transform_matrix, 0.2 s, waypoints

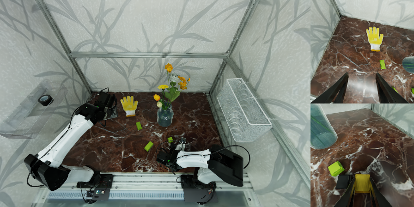R 188 -216 49, 73 -35 -58, -42 -91 1, 31. L 321 225 259, 59 14 -79, 25 -97 1, 61. Camera -120 -52 886, 64 0 -77, 1 -100 0
right matrix: 0.531 -0.425 0.734 0.188 -0.243 -0.905 -0.348 -0.216 0.812 0.006 -0.584 0.049; gripper: 0.031
left matrix: 0.769 0.246 0.590 0.321 0.199 -0.969 0.145 0.225 0.608 0.006 -0.794 0.259; gripper: 0.061

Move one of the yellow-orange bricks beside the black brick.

right matrix: 0.496 -0.447 0.744 0.179 -0.240 -0.894 -0.378 -0.231 0.834 0.009 -0.551 0.039; gripper: 0.018
left matrix: 0.772 0.296 0.563 0.327 0.230 -0.955 0.187 0.208 0.593 -0.015 -0.805 0.228; gripper: 0.057
